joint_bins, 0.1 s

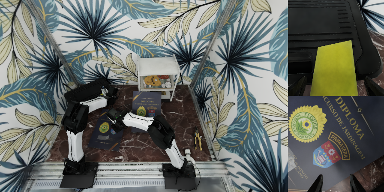R joints 58 121 93 -41 4 8, 261 107 59, 21 28 -94, 76 -65 -2, 46. L joints -20 119 81 -15 -39 -40, 507 236 87, 64 43 -63, 56 -83 1, 93. Camera -116 -67 895, 63 -1 -78, 2 -100 3

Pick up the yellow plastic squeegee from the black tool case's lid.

128 128 128 128 128 128 122 128 128 128 128 128 128 148
